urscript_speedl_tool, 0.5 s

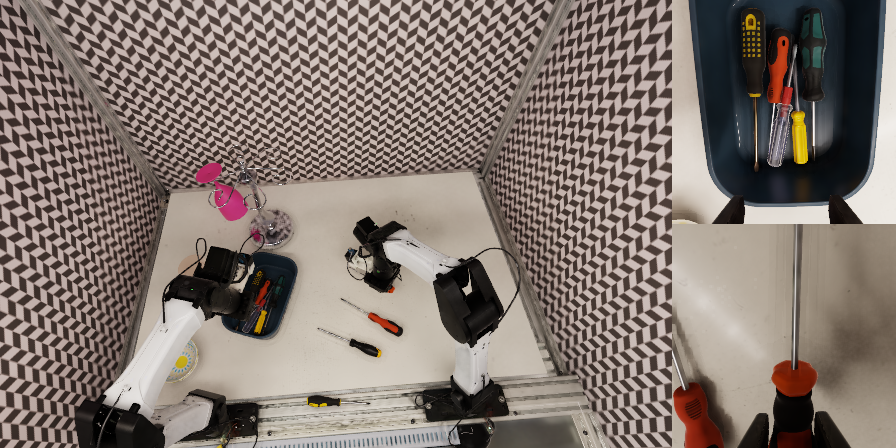R 105 938 409, 4 100 -4, 56 1 83, 24. L -259 848 320, 8 96 27, 96 -1 -27, 48. Camera 993, -2 84 55, 100 3 0

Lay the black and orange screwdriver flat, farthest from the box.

speedl(in_tool([-0.052, 0.022, -0.002, 0.00, 0.01, 0.75]), a=5) # right
rq_move(255) # right
speedl(in_tool([0.000, 0.000, 0.000, 0.00, 0.00, 0.00]), a=5) # left
rq_move(114) # left
